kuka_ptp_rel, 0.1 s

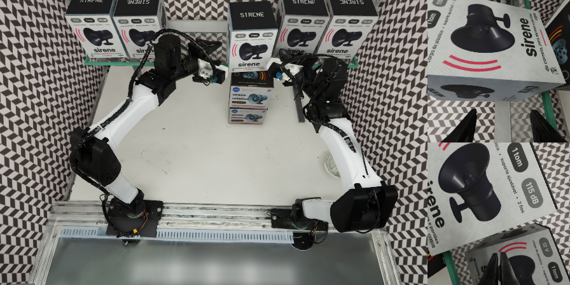R joints 9 73 67 7 -23 -67, 410 -171 402, 85 53 0, 20 -33 92, 0. L joints -27 91 85 -3 22 85, 425 27 376, 65 -74 -15, -21 1 -98, 59. Camera -172 3 919, 46 3 -89, 6 -100 0

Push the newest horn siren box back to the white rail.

R: PTP_REL {A1 2.80, A2 -1.41, A3 -1.27, A4 -0.22, A5 5.23, A6 5.21}
L: PTP_REL {A1 -0.11, A2 -0.66, A3 -2.99, A4 3.20, A5 0.11, A6 0.63}
L: GRIP(57.7)
